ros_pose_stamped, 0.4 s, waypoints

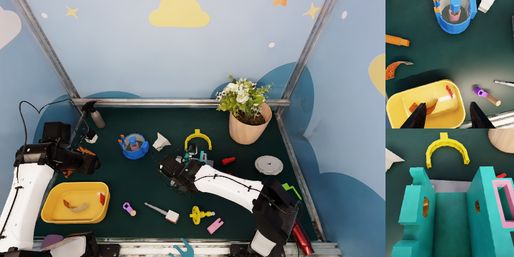R 280 -69 139, 62 -15 -77, -13 -99 8, 74. L 260 309 231, 41 -10 -91, -26 -97 -1, 55. Camera -117 -63 898, 63 0 -77, 0 -100 0
right_pose: {position: {x: 0.2804, y: -0.0690, z: 0.1387}, orientation: {x: 0.940, y: -0.047, z: 0.331, w: 0.061}}
right_gripper: {position: 0.0741}
left_pose: {position: {x: 0.2597, y: 0.3085, z: 0.2309}, orientation: {x: 0.968, y: -0.127, z: 0.216, w: 0.022}}
left_gripper: {position: 0.0551}

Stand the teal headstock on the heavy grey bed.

right_pose: {position: {x: 0.2979, y: -0.0564, z: 0.1508}, orientation: {x: 0.918, y: -0.075, z: 0.387, w: 0.036}}
right_gripper: {position: 0.0327}
left_gripper: {position: 0.0562}
